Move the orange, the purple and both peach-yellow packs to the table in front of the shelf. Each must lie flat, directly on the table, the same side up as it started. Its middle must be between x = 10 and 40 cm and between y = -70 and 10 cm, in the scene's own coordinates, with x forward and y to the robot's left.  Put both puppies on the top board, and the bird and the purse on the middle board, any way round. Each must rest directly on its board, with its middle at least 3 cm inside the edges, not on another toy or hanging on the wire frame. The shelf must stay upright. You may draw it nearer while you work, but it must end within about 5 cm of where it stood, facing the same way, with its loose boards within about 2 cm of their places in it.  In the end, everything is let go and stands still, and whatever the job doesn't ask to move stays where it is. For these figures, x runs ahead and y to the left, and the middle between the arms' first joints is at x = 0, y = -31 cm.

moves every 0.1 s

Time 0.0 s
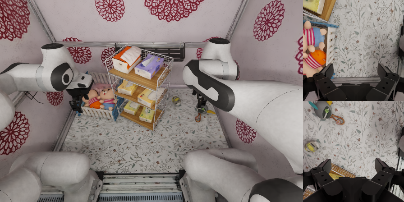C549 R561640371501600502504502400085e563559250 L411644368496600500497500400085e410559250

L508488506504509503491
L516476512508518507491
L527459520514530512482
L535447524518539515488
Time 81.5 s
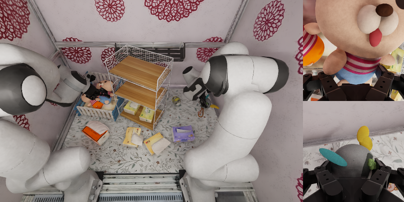C549 R604695412557582490484499401076e566562331 L421676409545588516589455496074e410552304

L502496498
hold
L500503501
L499503502
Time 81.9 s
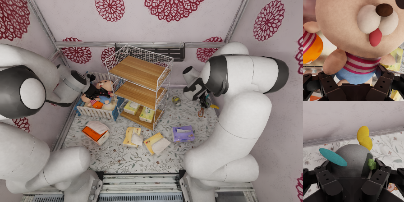C549 R604695412557582490484499401076e566562331 L422675407545588517589455496074e411551302

L499503503
L499503503
L500503503
L500503503
L500502503
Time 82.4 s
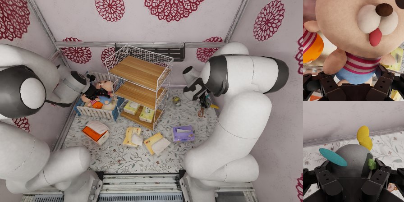C549 R604695412557582490484499401076e566562331 L422675407545588516589455497073e410552302

L500501504
L500500504
L500499504
L500499504
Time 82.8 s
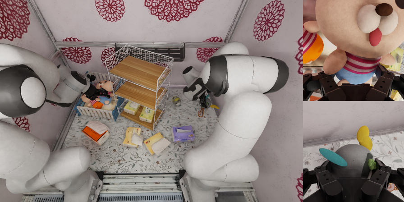C549 R604695412557582490484499401076e566562331 L422675408545588516589455497073e410552303

L500500502
hold
hold
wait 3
R496484490503501499490 L500481502502501500490
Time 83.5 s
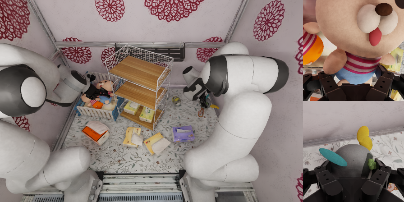C549 R604695412557582490484499401076e566561330 L422675408545588517589455496073e410552303

R493468480505503498490 L500461504503503499490
R487445466508505496490 L500434506504505499490
R483426455510506495490 L501413504505506498490
R481414446511507493490 L500400502505506498490
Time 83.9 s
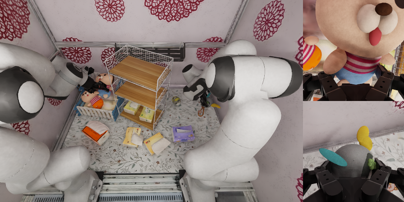C549 R602683407559581494479508403076e565556319 L422660412547586518588455488073e412551297

R479409441511508493490 L500396500505505498490
R479410437511508493490 L500397498504505498490
R479413436511509494490 L500400498504505498490
R477417435511508495490 L500403499503506498490
